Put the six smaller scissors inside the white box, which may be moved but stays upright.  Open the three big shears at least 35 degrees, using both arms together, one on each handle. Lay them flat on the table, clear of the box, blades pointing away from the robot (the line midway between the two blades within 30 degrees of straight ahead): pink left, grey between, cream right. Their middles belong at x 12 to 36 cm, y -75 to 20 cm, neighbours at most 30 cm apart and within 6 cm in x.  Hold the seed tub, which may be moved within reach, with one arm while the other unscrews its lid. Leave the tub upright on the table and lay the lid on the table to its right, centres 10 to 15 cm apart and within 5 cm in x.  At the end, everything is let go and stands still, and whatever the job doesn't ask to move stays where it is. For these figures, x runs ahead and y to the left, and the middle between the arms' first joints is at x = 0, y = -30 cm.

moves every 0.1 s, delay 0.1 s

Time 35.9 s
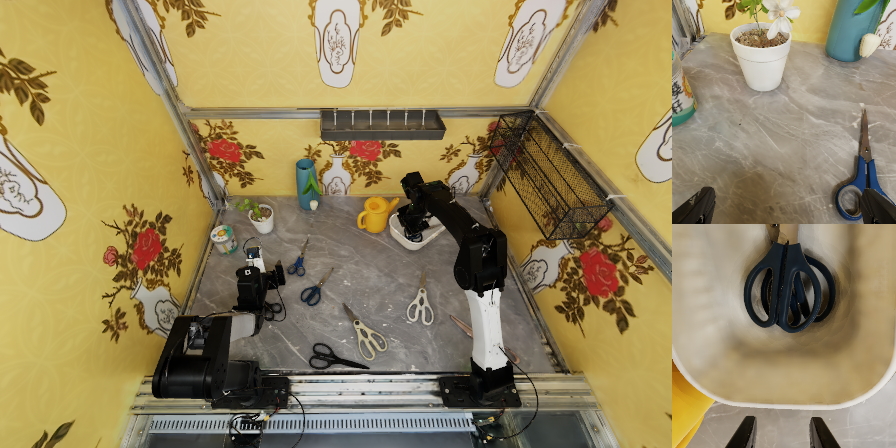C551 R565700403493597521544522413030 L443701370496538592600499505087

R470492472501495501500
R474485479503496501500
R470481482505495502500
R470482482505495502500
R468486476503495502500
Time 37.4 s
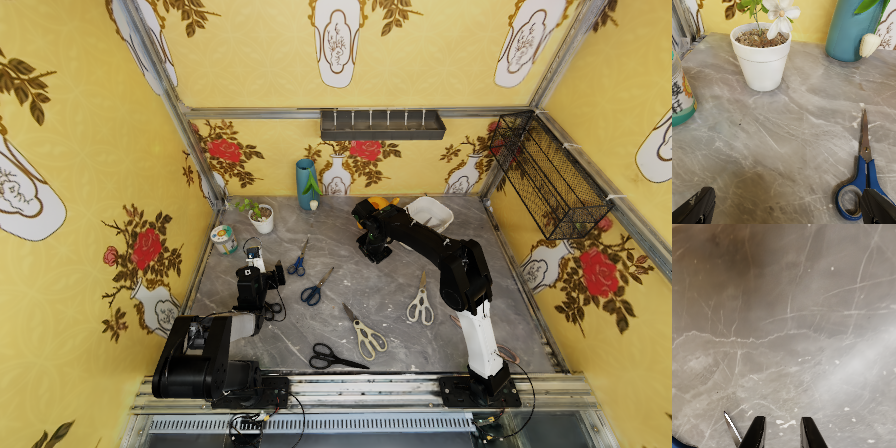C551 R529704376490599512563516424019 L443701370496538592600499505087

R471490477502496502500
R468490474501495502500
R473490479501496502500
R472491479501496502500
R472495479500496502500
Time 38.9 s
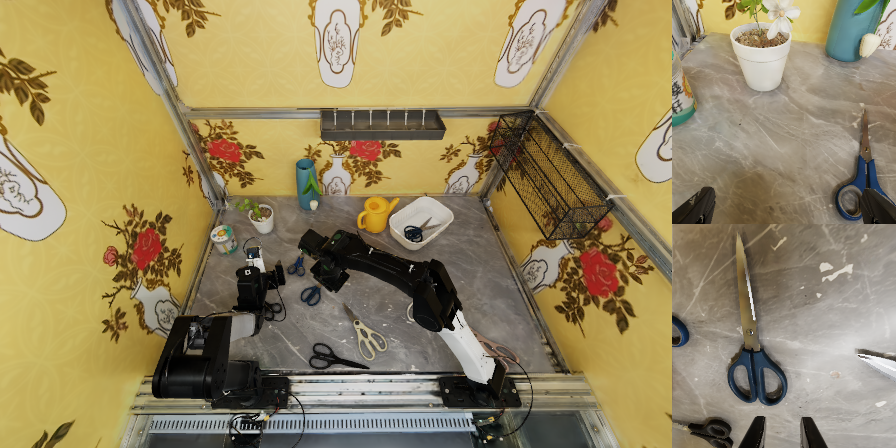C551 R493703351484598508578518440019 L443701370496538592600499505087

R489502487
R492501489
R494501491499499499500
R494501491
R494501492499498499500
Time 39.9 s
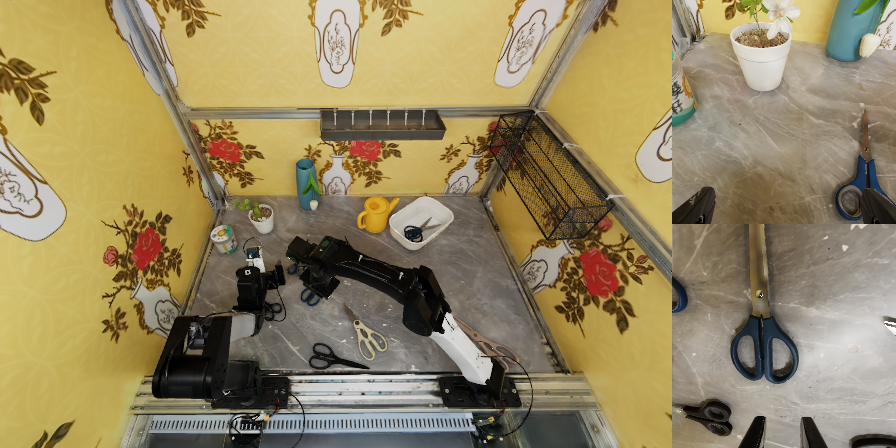C551 R487704346484598506580517443019 L443701370496538592600499505087

R500501497
R500501498
R500501497
R500501498
hold
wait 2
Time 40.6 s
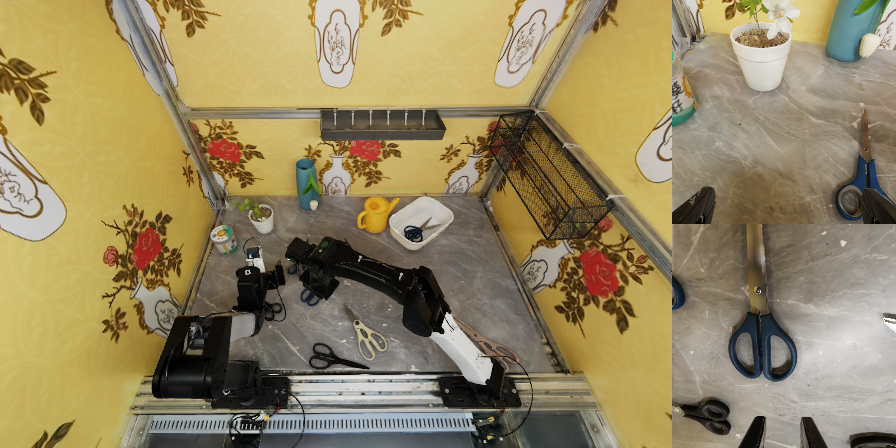C551 R487704346484599506580516443019 L443701370496538592600499505087

hold
R499515499498499496500
R499528498496498492500
R498531497495498492500
R502531496496498493500
R504522496497498495500
R501513499499498498500
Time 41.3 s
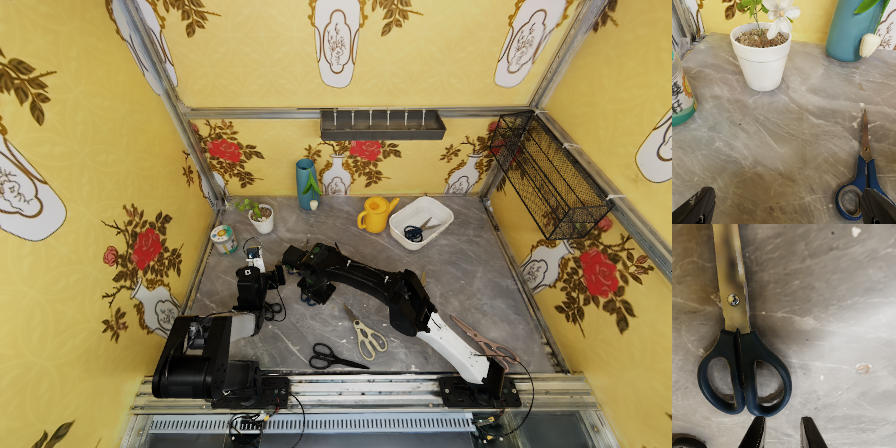C551 R486715345492600501582507443019 L443701370496538592600499505087

R500511499
R500513499
R499513500
R500513500
R500514499
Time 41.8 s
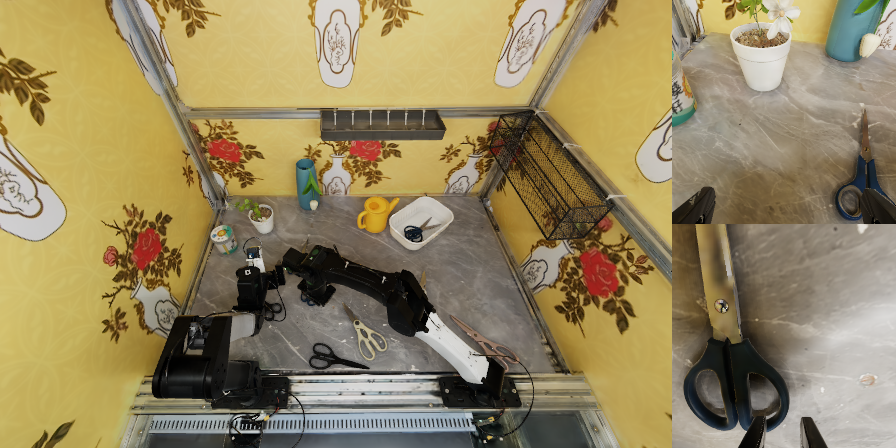C551 R486718345493600500582506443019 L443701370496538592600499505087

R500515499
R499514500
R499511500
R500511500
R501509499
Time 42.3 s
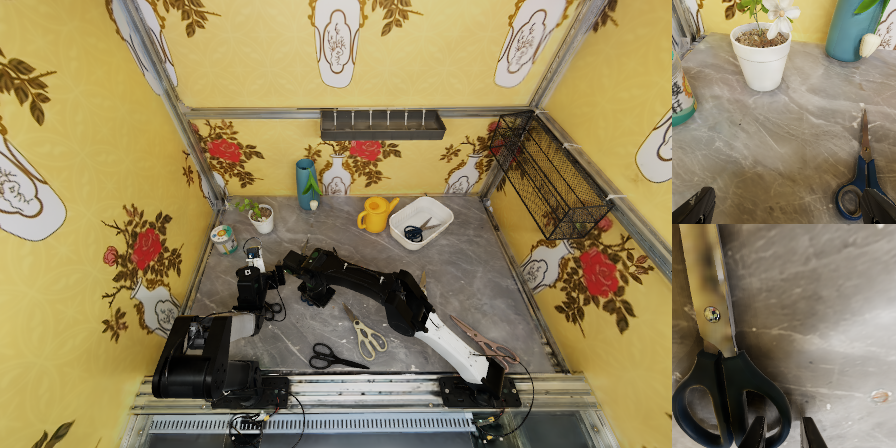C551 R486721345492600500582506443019 L443701370496538592600499505087

R500506499
R500506499
R501506499
R501506499
R501505499
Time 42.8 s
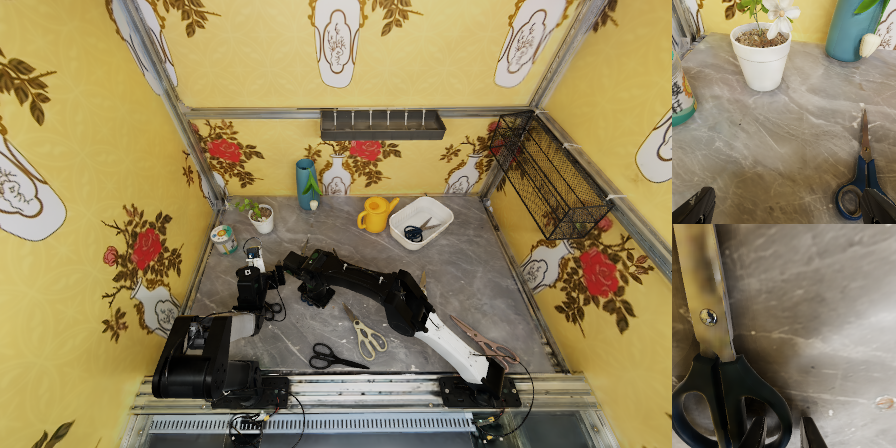C551 R485722345492600501582507443019 L443701370496538592600499505087

R501503499
R502504499
R501503499
R502504499
R502504499
R502504499
R502503499
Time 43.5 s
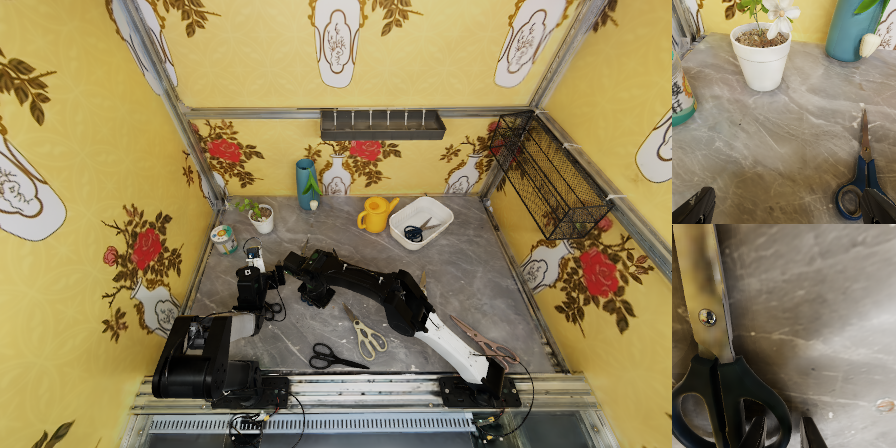C551 R485722345492600500582507444019 L443701370496538592600499505087

R502503499
R502503499
R502503499
R502502499
R502500499
R502500499499500499481
R502500499499500499481
R499500500500500500494
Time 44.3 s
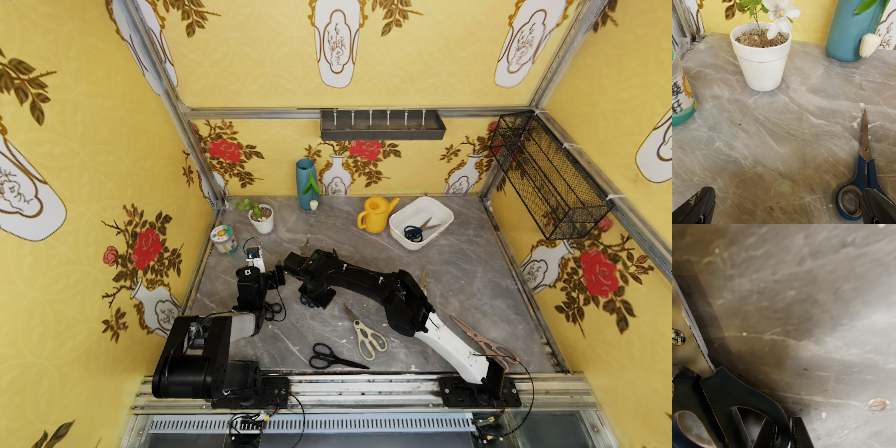C551 R486723345494600500583505444007 L443701370496538592600499505087

R498500501500500500494
R498499501500500501494
R498499502
R498499501
R498491501501500502494
R498482501502500503494
R498465501503500505494
R498449502505500508494
R497433502506500510494
R497418502507501513494
R496425503507501512494
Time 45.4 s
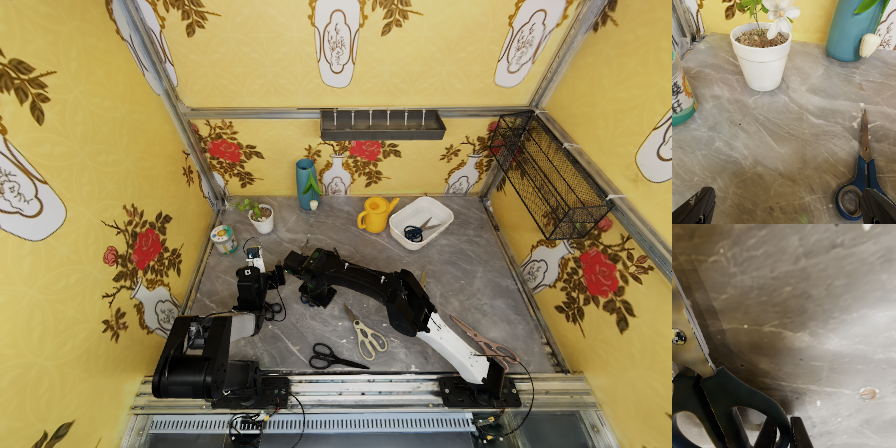C551 R487719345492600500583507444007 L443701370496538592600499505087

R496440503506500510494
R497457502504501507494
R499468501503501505494
R498469502503501505494
R497469502504500506494
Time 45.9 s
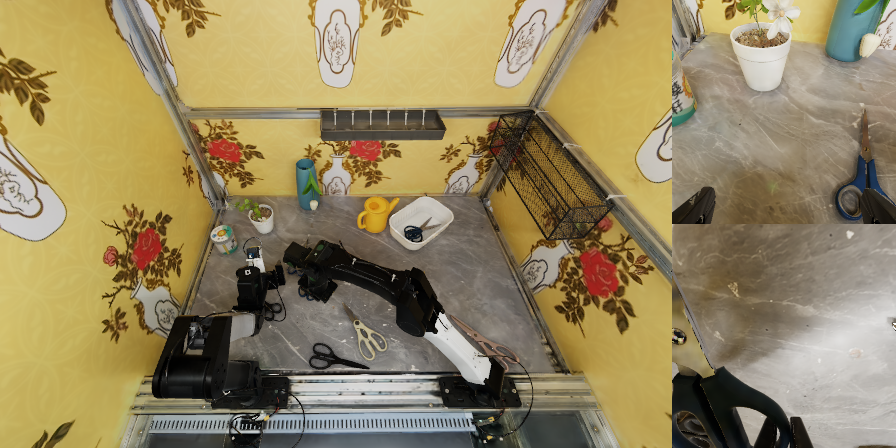C551 R486709345488599503582512445007 L443701370496538592600499505087

R497470503504501506494
R498475502503500505494
R499484501502500503494
R499496501
R500504501
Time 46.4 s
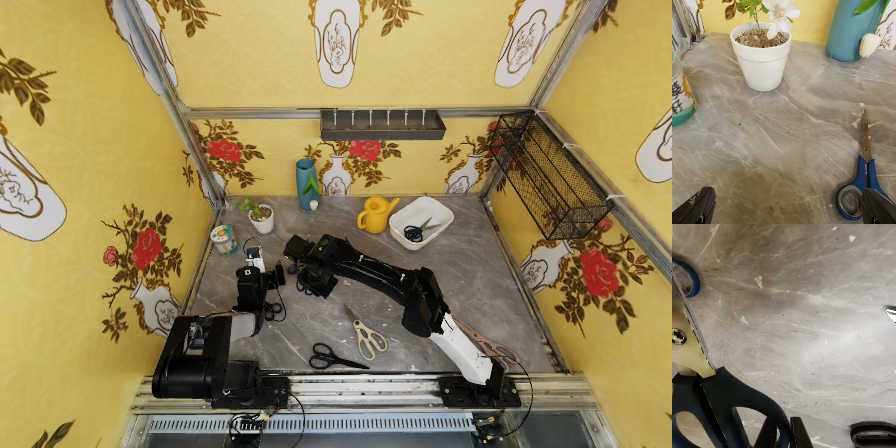C551 R485700345482598506582518445007 L443701370496538592600499505087

R500505500
R500505501
R500505501
R500505501
R500506500
R501506500
R501506500
R501506500
R513506509500501498494
R525505517500502498494
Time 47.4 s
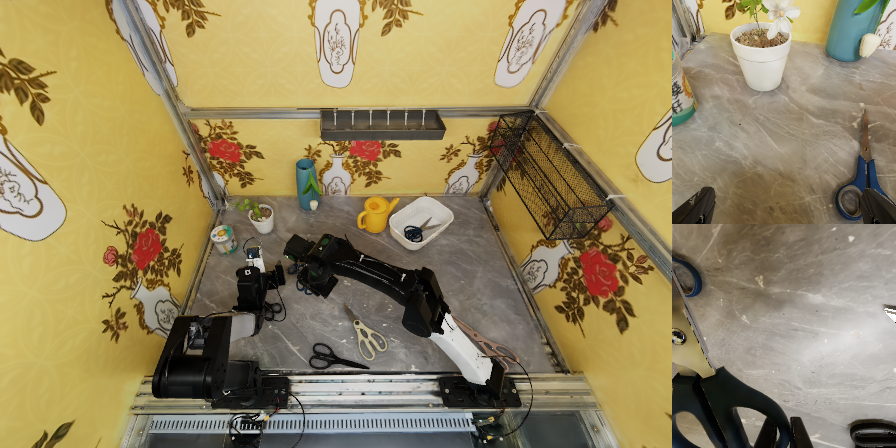C551 R485700345482598506582518445007 L443701370496538592600499505087

R532503521
R536491528503502501494
R534477532505502505494
R533473532506501506494
R524476525506500505494
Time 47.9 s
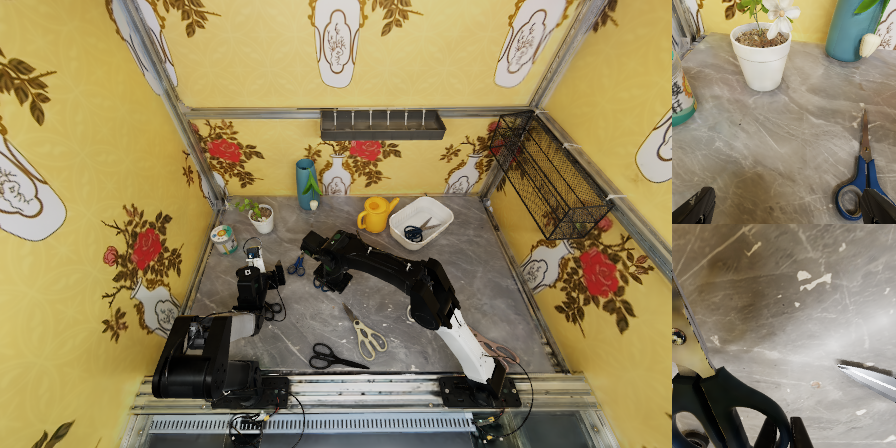C551 R499706352489599504580511441007 L443701370496538592600499505087

R526483523505500504494
R529487523504499503494
R535487526504500502494
R528484523504500503494
R529483524504500503494
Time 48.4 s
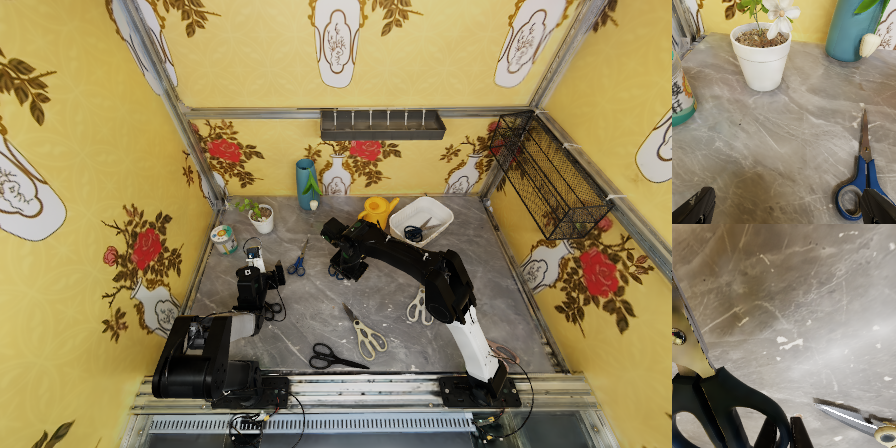C551 R511704361488599506578513439007 L443701370496538592600499505087

R530483523504499503494
R534485524504499502494
R528485520504499502494
R530485521504500503494
R530485521504499503494
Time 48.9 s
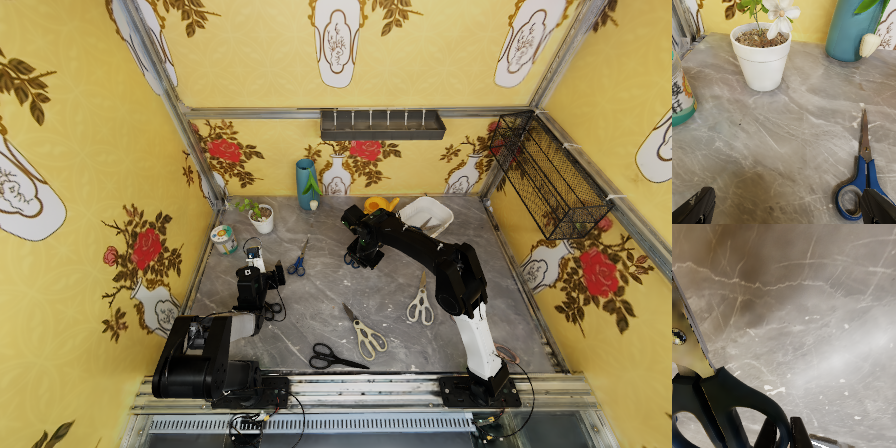C551 R524703371489599508577513437007 L443701370496538592600499505087

R535485523504500502494
R528485520504500503494
R529486520504500502494
R530485521504499502494
R534485524504499502494
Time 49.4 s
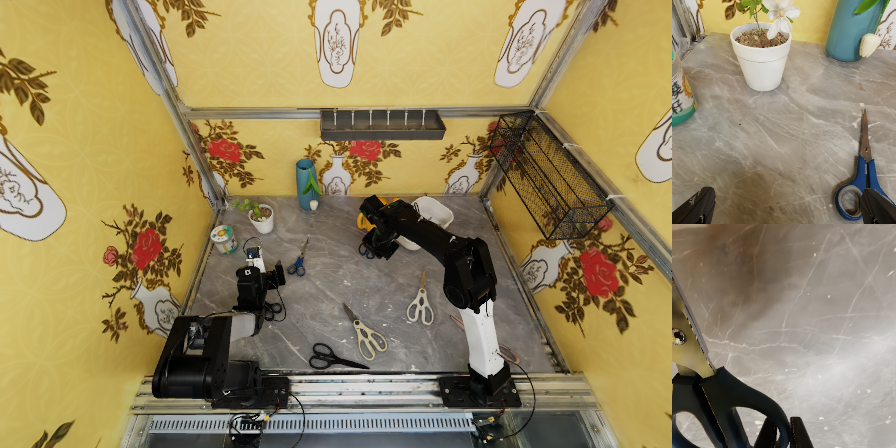C551 R536703379490599509575514435007 L443701370496538592600499505087

R528484520504499503494
R529484522504499503494
R528483523504499503494
R531483526504499502494
R525487521503499502494
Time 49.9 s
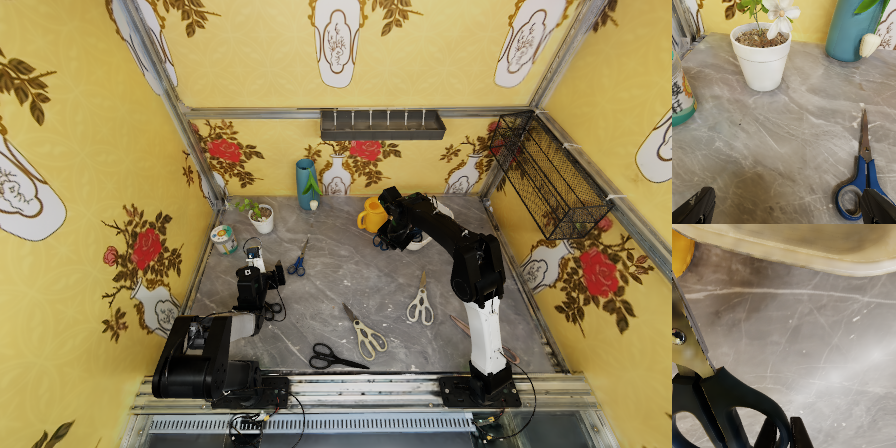C551 R549701388490599512574515434007 L443701370496538592600499505087

R528493520501499501494
R530500519500499500494
R534502522
R529502518499500500495
R529501519
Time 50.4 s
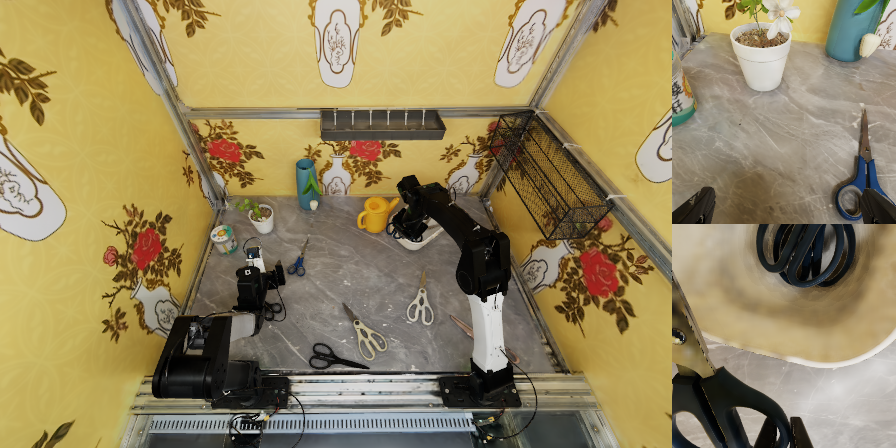C551 R562698397490598515572517433007 L443701370496538592600499505087

R529501520500499501495
R533501523500500501495
R527502517
R521514513498499500495
R512524507497498500495
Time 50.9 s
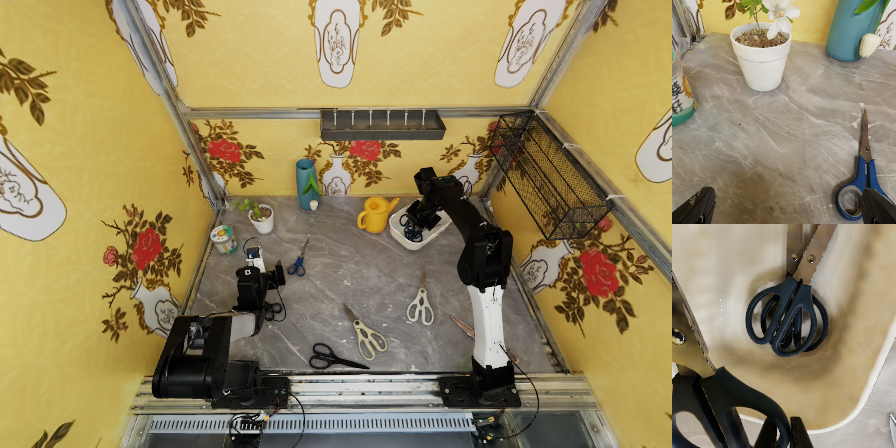C551 R574698406491598517570518431007 L443701370496538592600499505087

R507529507497498500495
R505525507
R502522507499499501495
R502519506
R502519504
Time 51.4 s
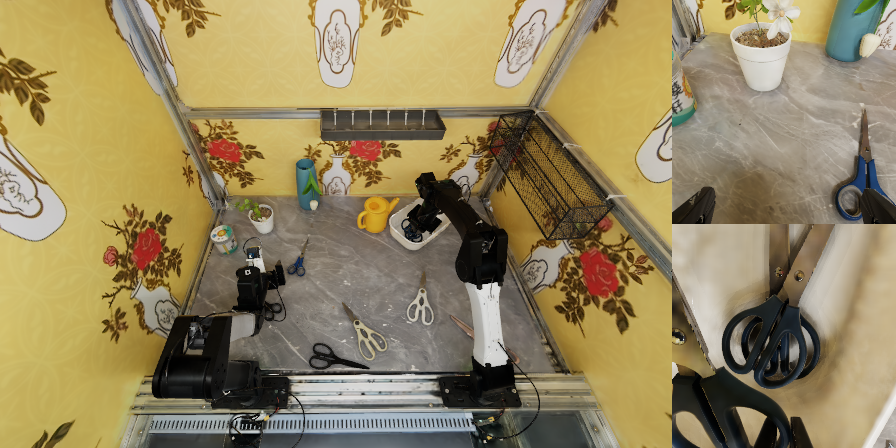C551 R576706407492599513571514431007 L443701370496538592600499505087

R502518503499499501494
R502515502
R502514503
R502514503
R502514503499500502495
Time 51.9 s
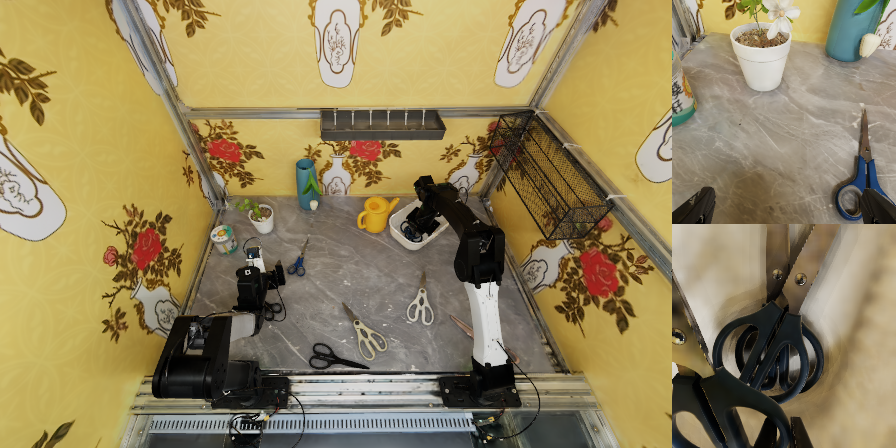C551 R576710408493599512571514431007 L443701370496538592600499505087

R502515502
R502515501
R502512501
R502509501
R502508500
